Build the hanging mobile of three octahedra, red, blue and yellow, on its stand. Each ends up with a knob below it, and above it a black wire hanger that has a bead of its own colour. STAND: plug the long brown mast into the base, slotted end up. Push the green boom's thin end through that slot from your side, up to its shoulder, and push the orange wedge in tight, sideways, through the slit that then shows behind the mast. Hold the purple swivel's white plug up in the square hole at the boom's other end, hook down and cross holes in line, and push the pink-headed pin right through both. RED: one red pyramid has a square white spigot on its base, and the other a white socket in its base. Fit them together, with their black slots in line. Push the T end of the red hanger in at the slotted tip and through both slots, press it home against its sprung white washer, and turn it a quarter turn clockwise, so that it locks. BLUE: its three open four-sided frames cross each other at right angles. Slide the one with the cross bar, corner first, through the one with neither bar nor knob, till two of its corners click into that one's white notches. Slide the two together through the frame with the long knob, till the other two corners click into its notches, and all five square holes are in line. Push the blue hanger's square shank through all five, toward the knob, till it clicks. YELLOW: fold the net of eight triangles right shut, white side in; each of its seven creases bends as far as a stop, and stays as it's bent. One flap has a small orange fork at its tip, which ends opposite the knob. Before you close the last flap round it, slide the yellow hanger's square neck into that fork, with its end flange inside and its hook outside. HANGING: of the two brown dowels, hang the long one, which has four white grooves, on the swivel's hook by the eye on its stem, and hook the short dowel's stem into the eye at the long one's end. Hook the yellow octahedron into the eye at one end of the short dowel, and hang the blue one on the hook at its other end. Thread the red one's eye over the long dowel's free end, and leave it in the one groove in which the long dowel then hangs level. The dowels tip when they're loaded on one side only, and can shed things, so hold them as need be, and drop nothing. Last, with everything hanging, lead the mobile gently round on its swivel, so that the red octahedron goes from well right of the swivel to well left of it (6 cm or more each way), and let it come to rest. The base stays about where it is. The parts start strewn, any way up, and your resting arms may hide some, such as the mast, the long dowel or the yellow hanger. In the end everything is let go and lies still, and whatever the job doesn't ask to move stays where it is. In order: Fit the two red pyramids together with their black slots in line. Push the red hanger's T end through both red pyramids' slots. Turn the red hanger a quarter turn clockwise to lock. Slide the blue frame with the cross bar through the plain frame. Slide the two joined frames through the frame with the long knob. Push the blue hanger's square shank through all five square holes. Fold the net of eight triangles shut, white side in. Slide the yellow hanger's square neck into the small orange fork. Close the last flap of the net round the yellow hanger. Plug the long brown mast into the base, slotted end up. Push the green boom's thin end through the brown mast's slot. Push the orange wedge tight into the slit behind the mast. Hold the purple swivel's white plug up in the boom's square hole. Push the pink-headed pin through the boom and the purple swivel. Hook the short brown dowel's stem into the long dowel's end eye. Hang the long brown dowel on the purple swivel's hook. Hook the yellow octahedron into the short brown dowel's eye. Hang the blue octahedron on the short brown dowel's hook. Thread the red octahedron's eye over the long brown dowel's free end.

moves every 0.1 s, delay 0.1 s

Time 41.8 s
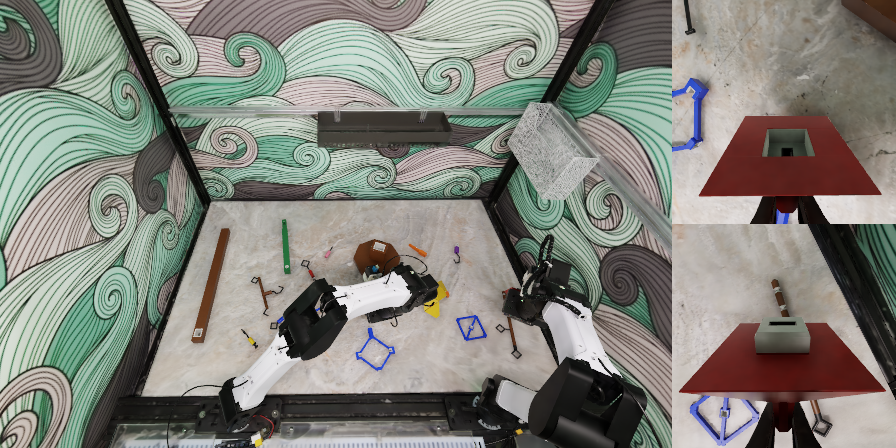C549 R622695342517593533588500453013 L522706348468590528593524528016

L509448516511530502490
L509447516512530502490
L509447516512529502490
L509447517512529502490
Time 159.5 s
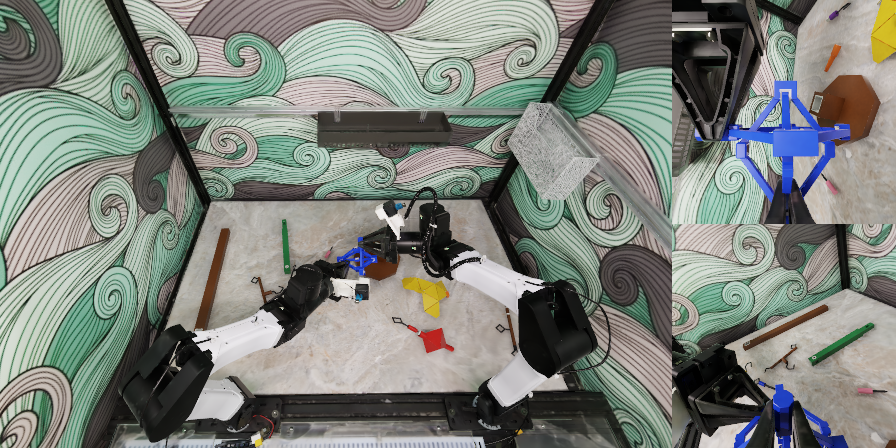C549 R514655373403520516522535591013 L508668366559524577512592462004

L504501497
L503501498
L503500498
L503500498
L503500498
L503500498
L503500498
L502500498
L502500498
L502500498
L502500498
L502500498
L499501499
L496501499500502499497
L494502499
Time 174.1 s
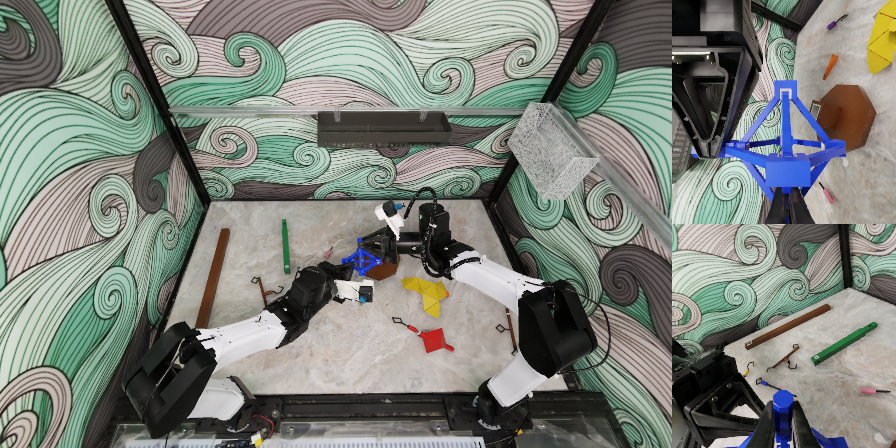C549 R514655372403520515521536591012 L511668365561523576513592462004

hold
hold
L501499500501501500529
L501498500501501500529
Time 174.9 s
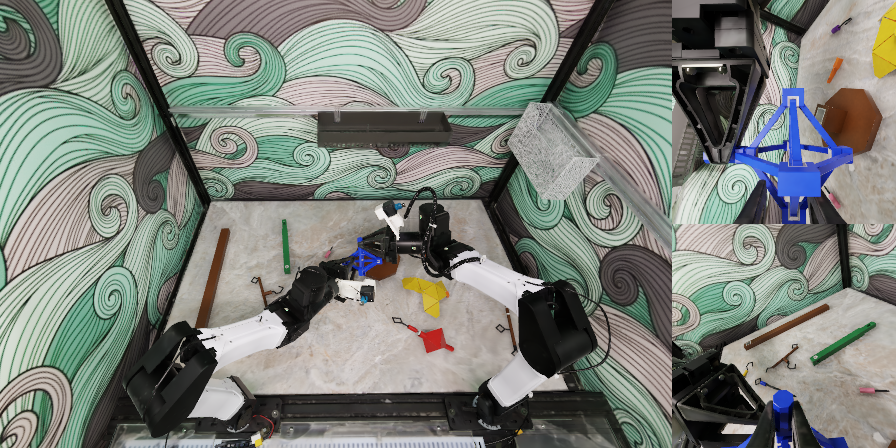C549 R514655373403520516522536591012 L512666365562521575513592464031

L498505500
L498505500
L493505494
R500499499 L488504489497498501500
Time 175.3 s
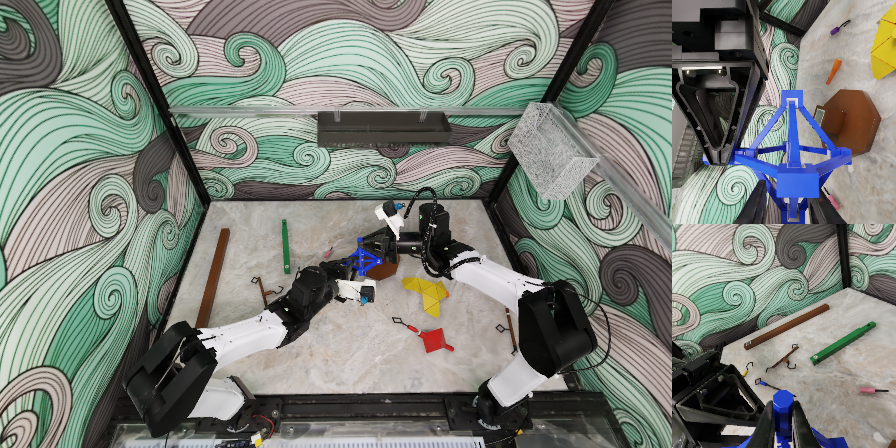C549 R514655373403520516522536591013 L512666365563521575513592464031

L484502484497498501500
L481500481
L484503486497498501500
L489509490497498501500
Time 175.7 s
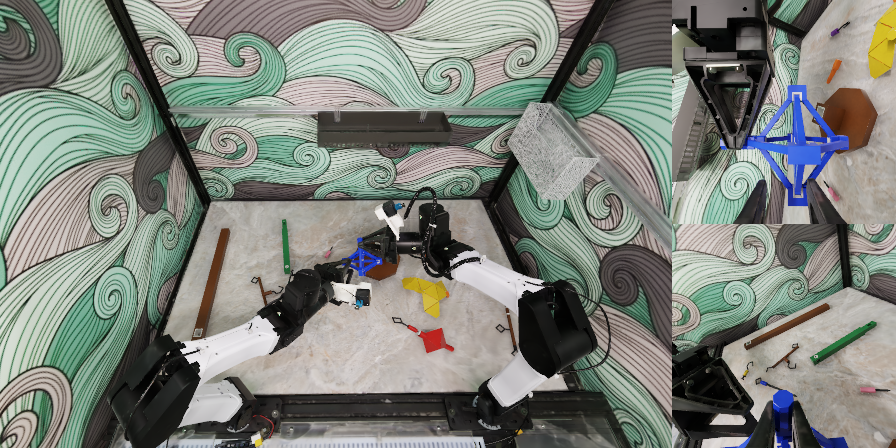C549 R514655373403520515522536591013 L509664361563520575513592464031

L493513494496498502500
L494514496496499502500
R501498505498503501490 L489515498494497502500
R503498509495506502490 L482518499491495501500
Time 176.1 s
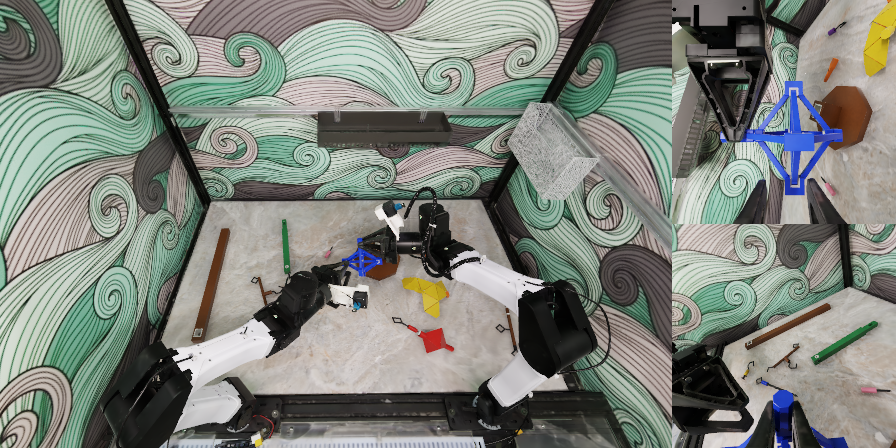C549 R514655372403520515521536591013 L507664360563522575513592463031

R505498514493509503490 L472526500485492501500
R506497519491512504490 L463533501481490502500
R506498518493512504490 L469532499482492502500
R508500520492513504490 L468537496480493502500
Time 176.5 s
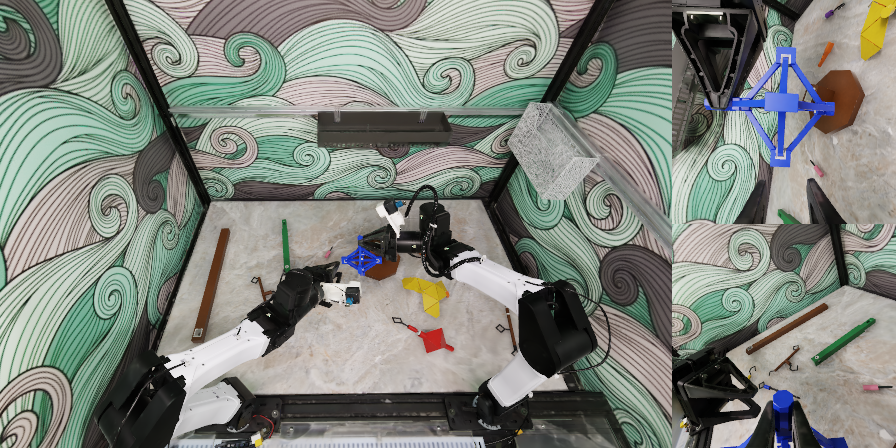C549 R514654374404519518525543587013 L500668362557530577515588455031

R509501521491514505490 L467541495477493502500
R509503519492512504490 L471536494480493502500
R509505520491513504490 L470537493479493502500
R509508520490513504490 L469537493478493502500
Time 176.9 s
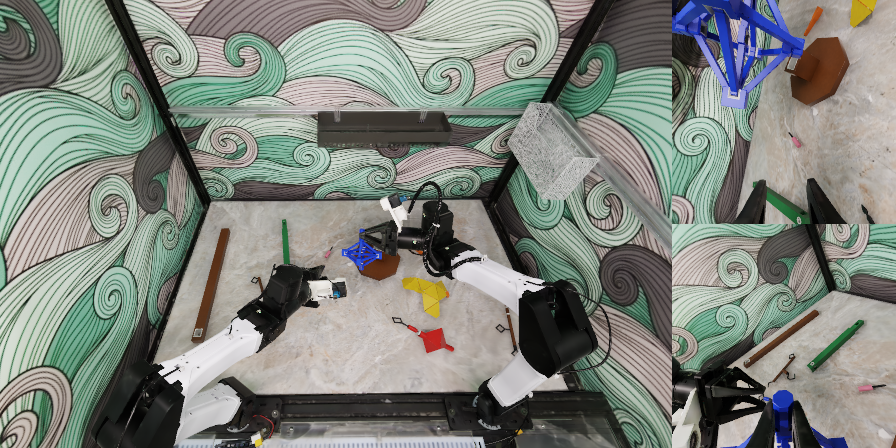C549 R516652378405517526531550581013 L491676363550544575518579442031

R508509519491512503490 L472532494481494501500
R510510521490513504490 L471531493480493500500
R510510523488515504490 L471531491478493499500
R509509519491512503490 L478525492482494499500
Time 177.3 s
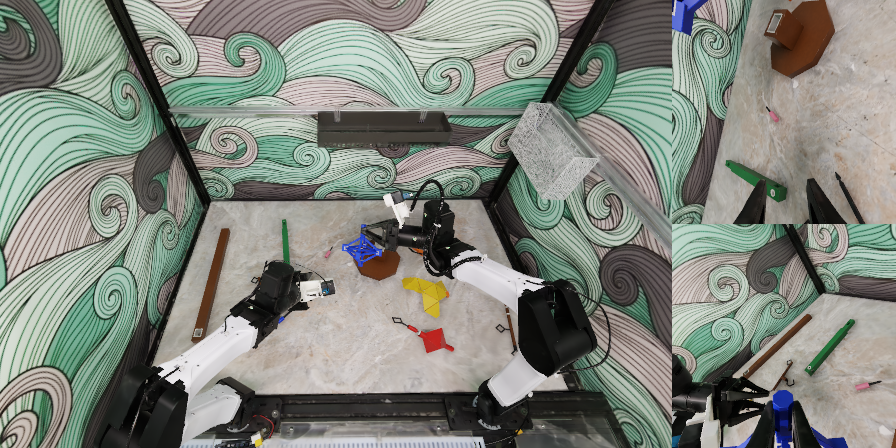C549 R517652382407516533536558573013 L481685363543557570523568431031

R510508520490513504490 L479522486481492498500
R511507523490514505490 L481519480480491495500
R512506526488516505490 L477518475477489493500
R512505527488517506490 L474516473476486492500
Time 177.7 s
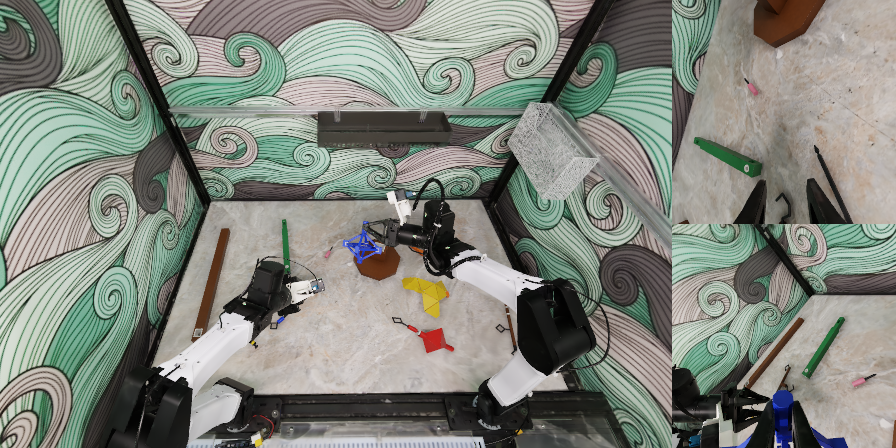C549 R519653386410517540540566563012 L474691360538568563531555422031

R512502527488517506490 L476516470476486492500
R512499528489517506490 L477517468475487492500
R510498525492515505490 L477519467474487491500
R510500521493512504490 L479518468475487491500
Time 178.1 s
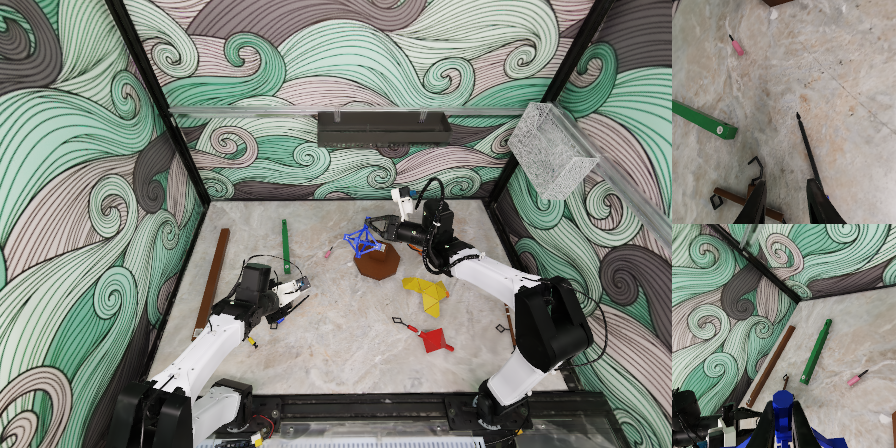C549 R520653391415518549544575549012 L465695355535577554547536419031

R508503516495509502490 L486514472480491493500
R507504512497507501490 L490512474482493494500
R506504510498506501490 L492510477484494494500
R505503509499505500490 L491509479485494495500
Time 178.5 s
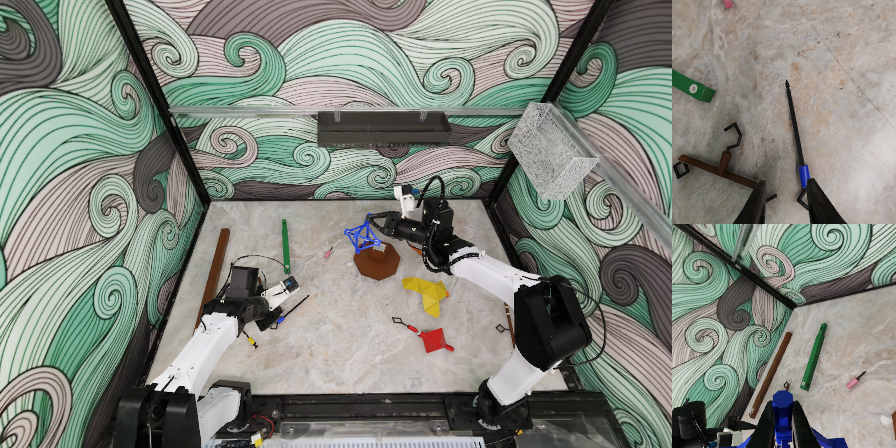C549 R521653393417519553545578543012 L459698349534583544557519420031

R505503509500504500490 L493509480486495495500
R504503508500504500490 L495509481488496496500
R504502507500503500490 L496508482489497496500
R503499505 L497508483489497496500
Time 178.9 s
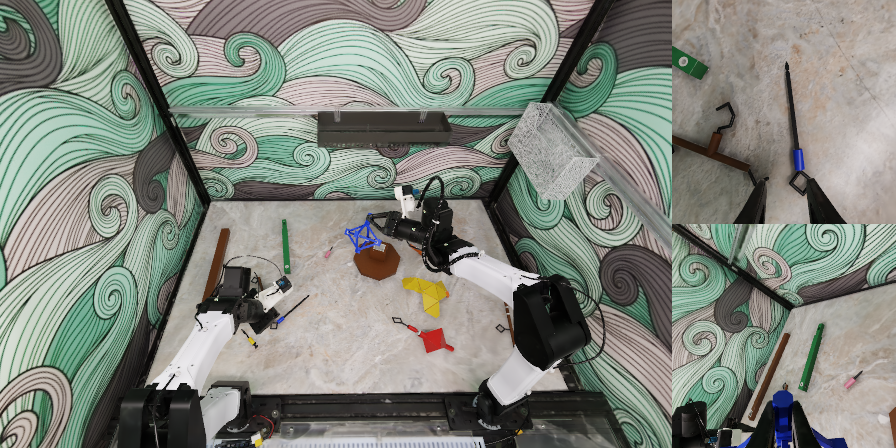C549 R522654394418520554547579541012 L456700347534585539563511423031

R502497503 L496508483489497496500
R500497502 L497508483489498496500
R499498501 L499505485491499497500
R499498500 L502504487493500498500
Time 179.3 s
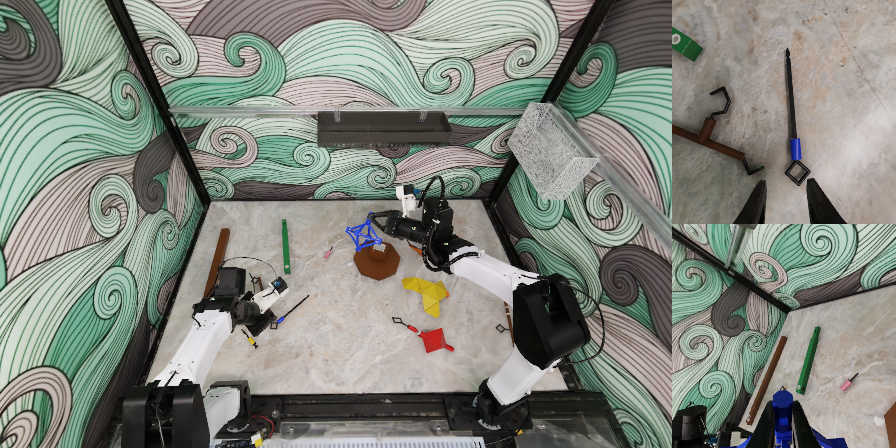C549 R523654395419520556547578540012 L454701345534587536566505425031

R499498500 L503503488494501498500
R499498500 L503503489494501498500
R499498499 L503503490495501498500
L503503490495501498500
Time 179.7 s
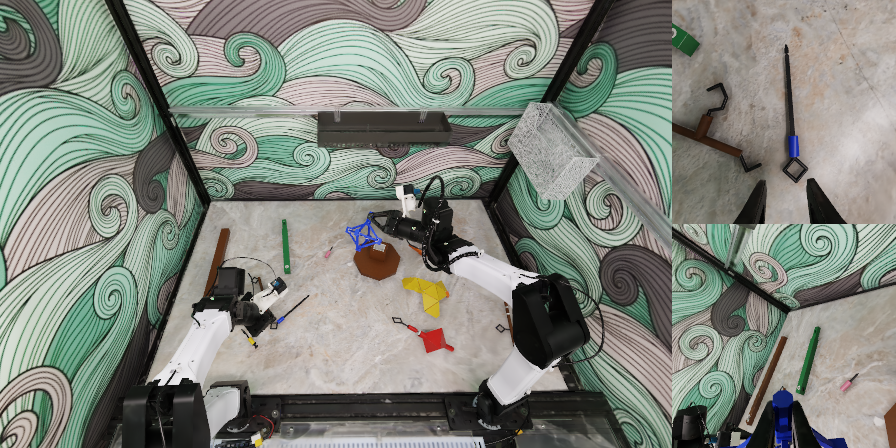C549 R523654396419520556547578540012 L454701344535587534566503425031

L502503491496501499500
L501503493497501499500
L501502496
L500501498
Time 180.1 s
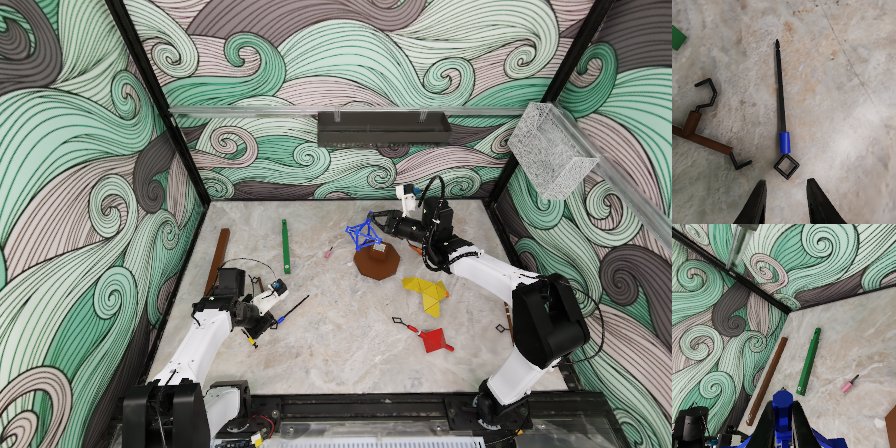C549 R523654396419520556547578541012 L454702342536588531566500425031

hold
hold
hold
hold
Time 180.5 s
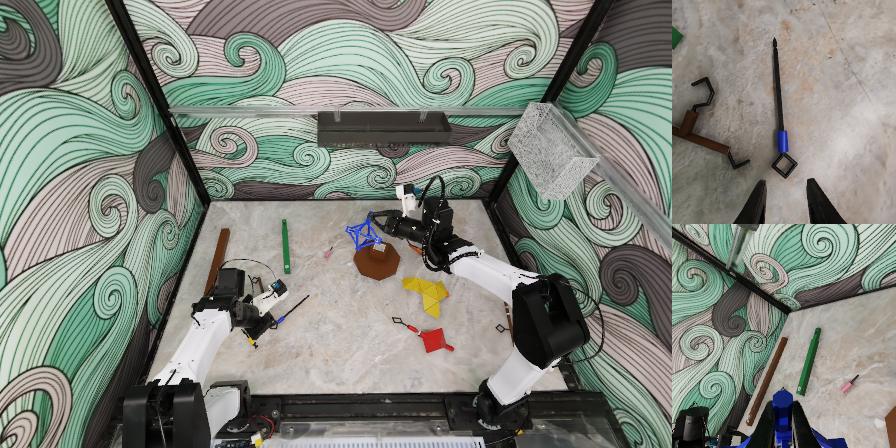C549 R523654396419520556547578541012 L454702342536588531566499424031

L504511503502497502500
L507519505504495503500
L507523506505494504500
L503521509505493505500
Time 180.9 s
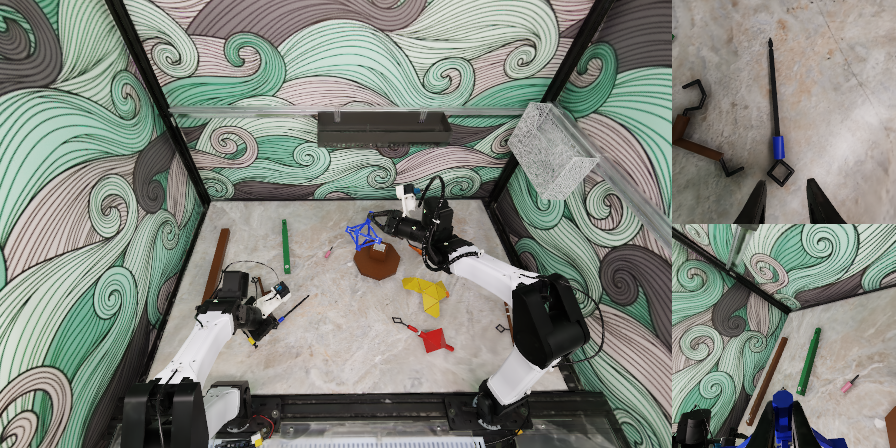C549 R523654396419520556547578541012 L457705341536588531565500424031

L499515514507493505500
L499513514506493505500
L499512512505494504500
L499511511505495504500
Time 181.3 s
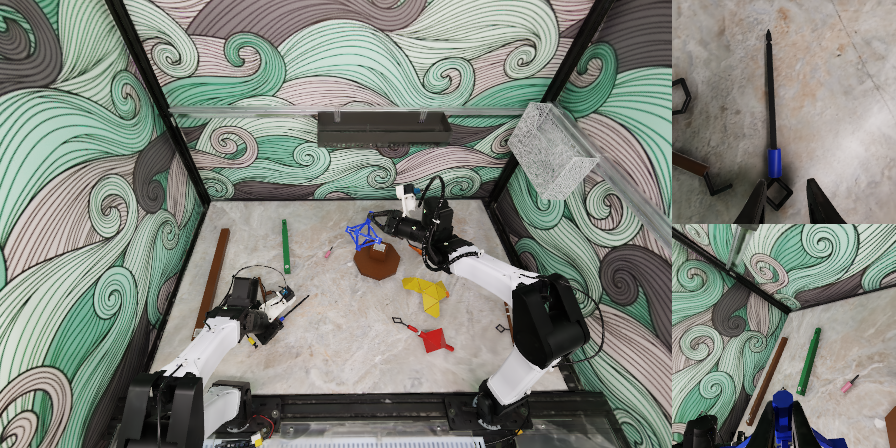C549 R523654396419520556547578541012 L458710342533588534568503426031

L497508509504495503500
L497508508504496503500
L498508508503496503500
L499510507503497503500
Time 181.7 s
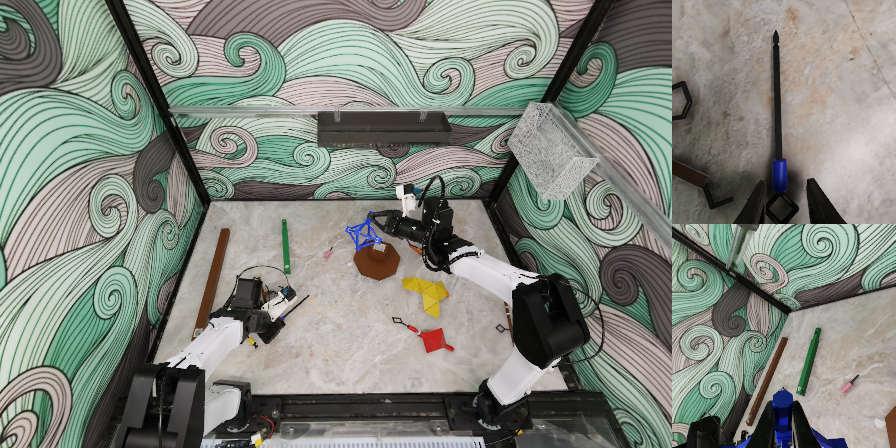C549 R523654396419520556547578541012 L459712344532588537569505428031

L499508505502497503500
L498505504503497502500
L497503504503498502500
L497503503502498502500
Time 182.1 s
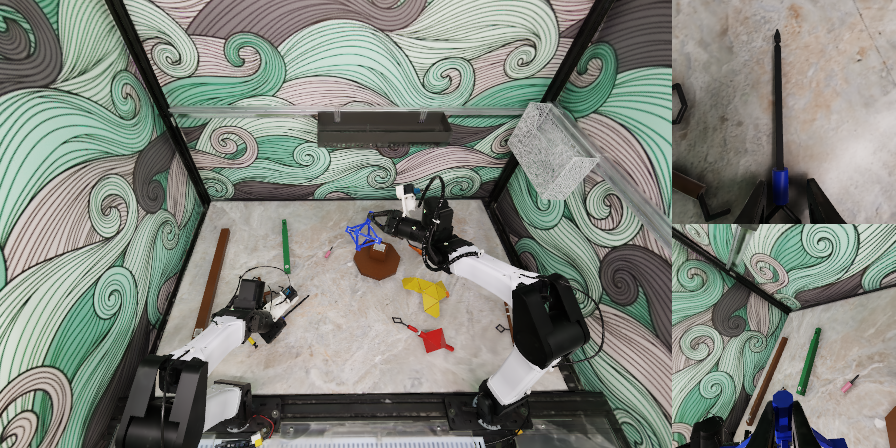C549 R523654396419520556547578541012 L459714345531588537570506428031

L497503502502498502500
L497503502501498502500
L497502501501498502500
L498502500
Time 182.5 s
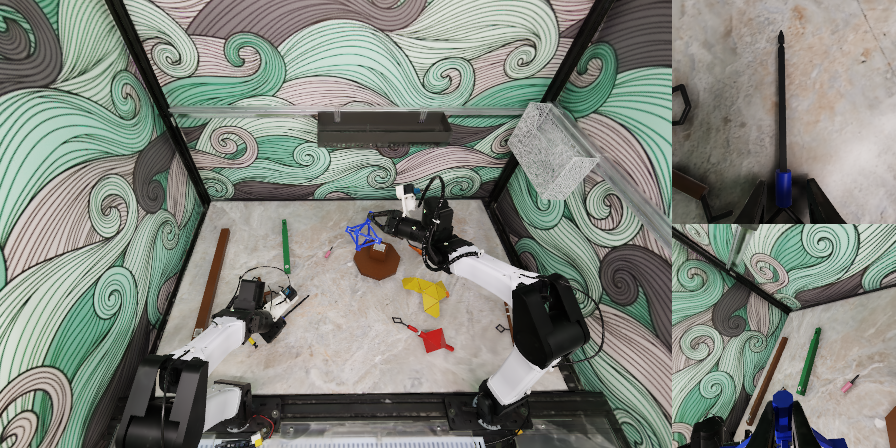C549 R523654396419520556547578541012 L459714346530587538570507429031

L498502500
L498502499
L498502498
L499502498
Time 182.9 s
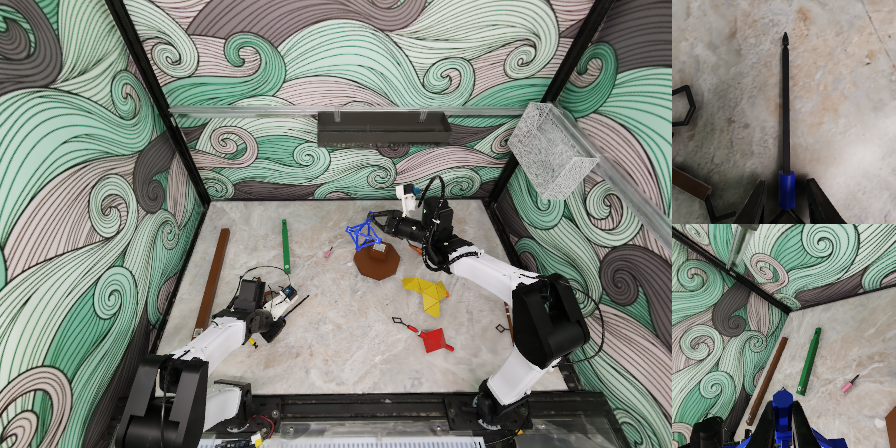C549 R523654396419520556547578541012 L459714346530587540571508430031

L499502498
L499502498
L499502498
L499502498
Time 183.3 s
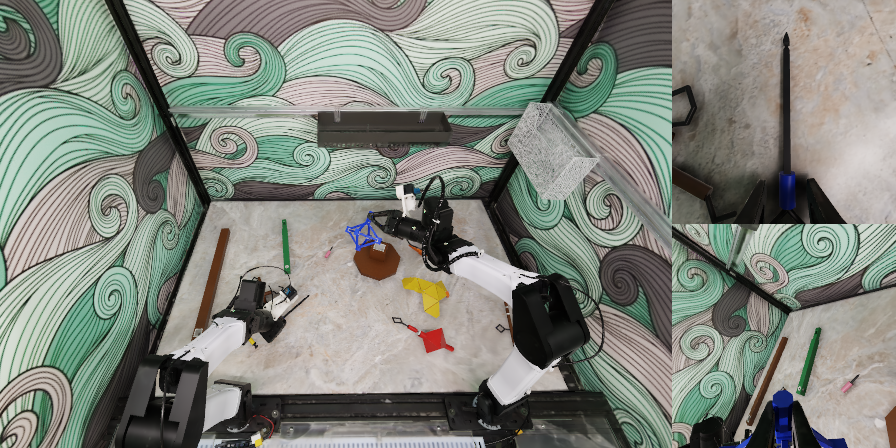C549 R523654396419520556547578541012 L459714346529587540571508430031

L499502498499500501468
L499501498499500500468
L499500499499500500487
L499500499499500500491
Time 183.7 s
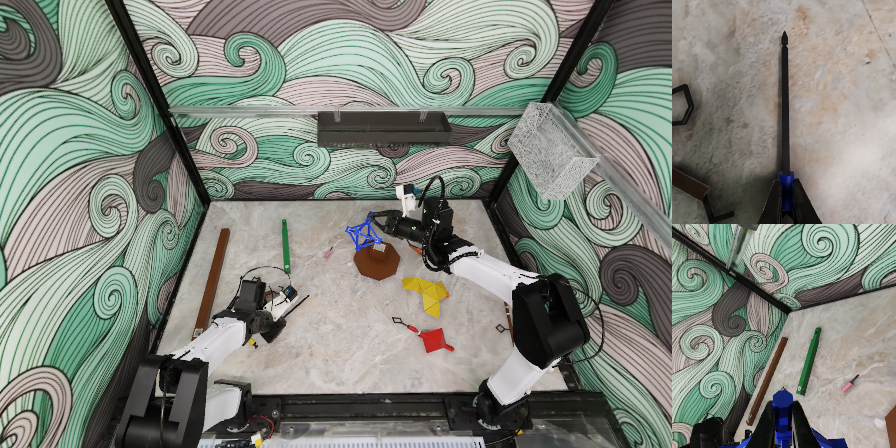C549 R523654396419520556547578541012 L459714346529587540571508430010

L500500499499500500491
L499500499500500500491
L500489499
L500479500
L505468501501500498491
L511459506504499496491
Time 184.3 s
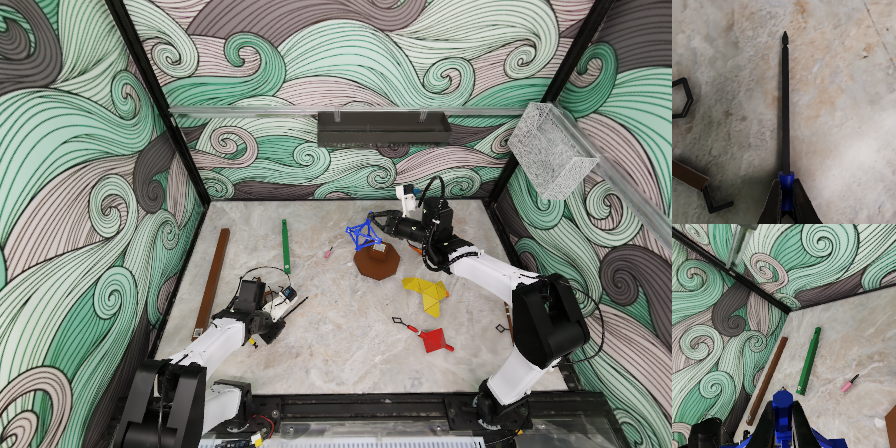C549 R523654395419520556547578540012 L458713344528588538571508430010

L526460510508497490491
L538465510511495486491
L532475509509495487491
L533476513511492484491
